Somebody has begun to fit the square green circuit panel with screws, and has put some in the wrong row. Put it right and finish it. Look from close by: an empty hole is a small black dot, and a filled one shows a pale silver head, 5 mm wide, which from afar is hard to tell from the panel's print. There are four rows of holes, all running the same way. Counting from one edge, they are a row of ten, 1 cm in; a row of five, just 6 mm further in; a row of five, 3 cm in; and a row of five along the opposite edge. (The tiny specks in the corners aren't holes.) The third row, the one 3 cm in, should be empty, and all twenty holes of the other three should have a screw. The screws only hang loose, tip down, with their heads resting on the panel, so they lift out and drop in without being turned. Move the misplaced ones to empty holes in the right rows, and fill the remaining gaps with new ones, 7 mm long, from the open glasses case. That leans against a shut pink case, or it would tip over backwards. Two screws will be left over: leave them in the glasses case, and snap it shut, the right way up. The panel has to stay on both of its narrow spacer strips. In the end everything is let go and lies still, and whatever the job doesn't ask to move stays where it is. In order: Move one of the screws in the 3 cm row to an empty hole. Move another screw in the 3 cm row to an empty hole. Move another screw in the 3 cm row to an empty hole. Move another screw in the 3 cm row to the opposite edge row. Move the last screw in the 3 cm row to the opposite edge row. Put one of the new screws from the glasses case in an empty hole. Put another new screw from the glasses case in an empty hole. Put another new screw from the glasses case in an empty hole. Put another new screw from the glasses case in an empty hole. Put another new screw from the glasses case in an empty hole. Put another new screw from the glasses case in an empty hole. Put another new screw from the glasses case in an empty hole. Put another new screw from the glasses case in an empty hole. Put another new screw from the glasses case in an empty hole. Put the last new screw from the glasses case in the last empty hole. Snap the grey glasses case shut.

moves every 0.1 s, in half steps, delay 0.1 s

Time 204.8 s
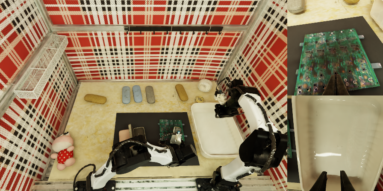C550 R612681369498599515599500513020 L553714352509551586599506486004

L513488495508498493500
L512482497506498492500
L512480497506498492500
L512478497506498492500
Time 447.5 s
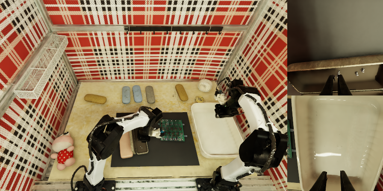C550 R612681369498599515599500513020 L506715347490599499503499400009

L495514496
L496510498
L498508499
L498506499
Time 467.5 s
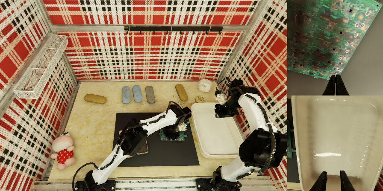C550 R612681369498599515599500513020 L544713351496600498533500405003

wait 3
L499504502
L499510502
L498516504
L499520506
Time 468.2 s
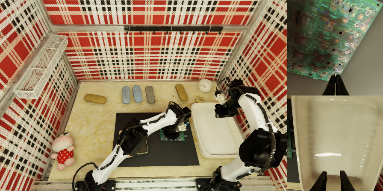C550 R612681369498599515599500513020 L544714351496600498532499405003

L499516506
L502512505
L503510504
L503506504
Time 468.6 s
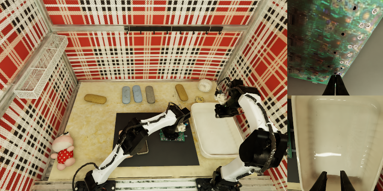C550 R612681369498599515599500513020 L543716352496600498532499405003

L501506503
L502506501
L500504500
hold
hold
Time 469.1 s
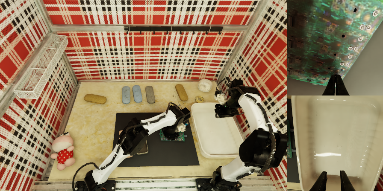C550 R612681369498599515599500513020 L544716352496600498532499405003

hold
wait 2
L499506502500508500500
L502510501500516500500
L501510503500516500500
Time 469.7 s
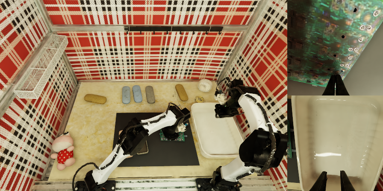C550 R612681369498599515599500513020 L544717352496600498530499405003

L503508504500510500500
L501504503
hold
hold
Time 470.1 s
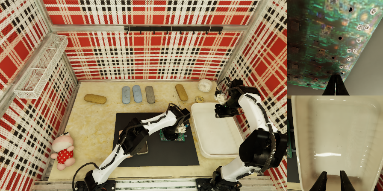C550 R612681369498599515599500513020 L544718352496600498526499403003

hold
hold
hold
hold
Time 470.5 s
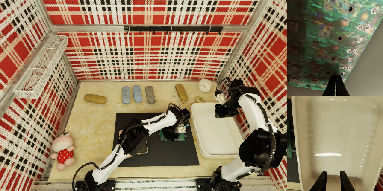C550 R612681369498599515599500513020 L544718352496600498526499403003

hold
L502500501503500499514
L502500501500500500506
hold
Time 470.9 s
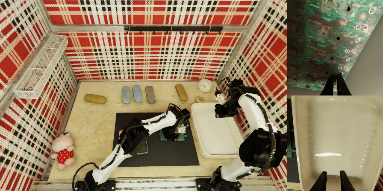C550 R612681369498599515599500513020 L544718351496600497526498403010

L499498506
L500500504
L501498503
hold
L505478504504500495500
L507460508509500491500
L509452509510500489500
L509444509510500489500
L481432498509504495500
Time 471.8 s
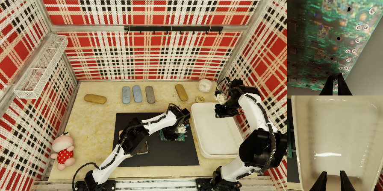C550 R612681369498599515599500513020 L544718352496600497526498403009

L453420486505510503500
L439416479504512506500
L424424472502512510500
L413442464498512513500
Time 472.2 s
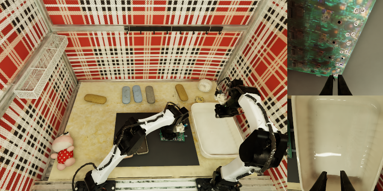C550 R612681369498599515599500513020 L539712351495600500522501402009

L403456457497514516500
L424460468498512513500
L428464470499512511500
L423468467499512511500
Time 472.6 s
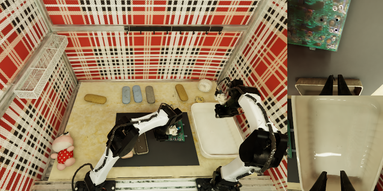C550 R612681369498599515599500513020 L527710347487599498517500401009

L411474464498512513500
L431470473500510509500
L444476482501512507500
L453482482501512507500
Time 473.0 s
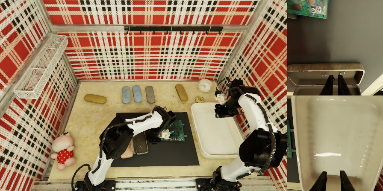C550 R612681369498599515599500513020 L515709342479598496512498401009

L452488479500512509500
L458486482501510507500
L464482487503508504500
L474478490504506502500
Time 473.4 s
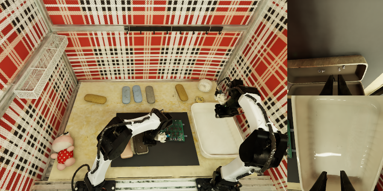C550 R612681369498599515599500513020 L509711340472596495507497400009

L479482492
L486486493
L485490490
L486492491503502499500
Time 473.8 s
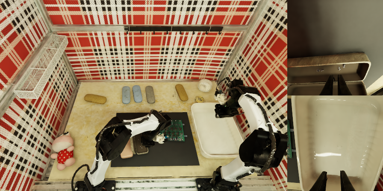C550 R612681369498599515599500513020 L507713339471596496505497400009

L486492493
L487486494
L490482493
L492478494
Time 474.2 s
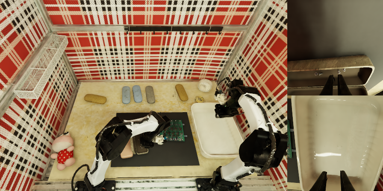C550 R612681369498599515599500513020 L506714339471596496505498400009

L490478493
L491478491
L491476491
L492478494
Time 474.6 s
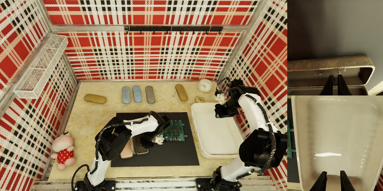C550 R612681369498599515599500513020 L506714339472596497505498400009

L494484495
L493494492
L493502492496500505500
L495502493
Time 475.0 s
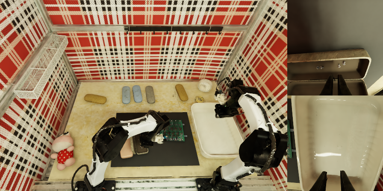C550 R612681369498599515599500513020 L506711339473596498505499400009

L497502496
hold
hold
hold
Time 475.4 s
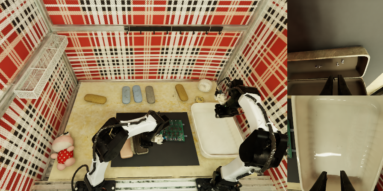C550 R612681369498599515599500513020 L505711339472596497505498400009

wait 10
L498510499
L496514498
L494518499
L494522499
L495522502
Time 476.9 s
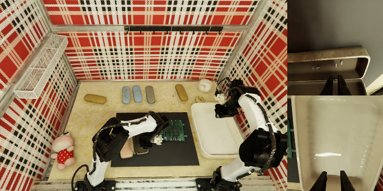C550 R612681369498599515599500513020 L504713338471596496505498400009

L496522503
L499518506
L502512505
L502508505
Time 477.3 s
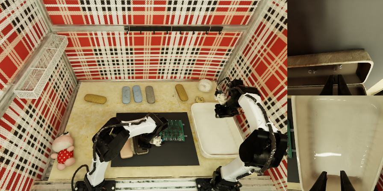C550 R612681369498599515599500513020 L503715338471596496505498400009

L500508504
L500506504
L500506504
L499504502
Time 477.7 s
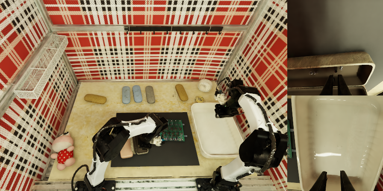C550 R612681369498599515599500513020 L503716338471596497505498400009

hold
hold
hold
hold
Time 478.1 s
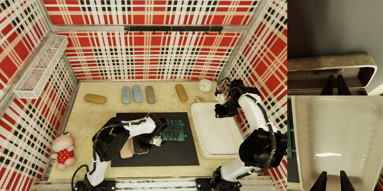C550 R612681369498599515599500513020 L503716338472596497505498400009

L497504501
L496510500
L496514500
L496514498
L500510500
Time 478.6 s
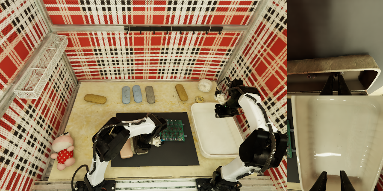C550 R612681369498599515599500513020 L503718338472596497505498400009

L500506500
hold
hold
L500504500
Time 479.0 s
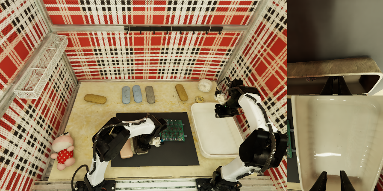C550 R612681369498599515599500513020 L503718338472596497505498400009

L500504500
L498504499
L498504499
L498504499
L498504499
L498504499
hold
L498504499
hold
L500502500500500500495
L502500501500500500495
hold
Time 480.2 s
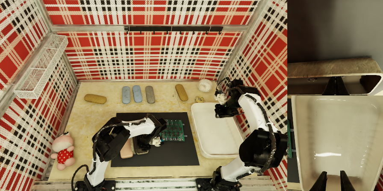C550 R612681369498599515599500513020 L503718338472596497505499400003

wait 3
L509478504506500492507
L514456509511500486500
L516440512516500481500
L520424514518500477500
L534414512517500479500
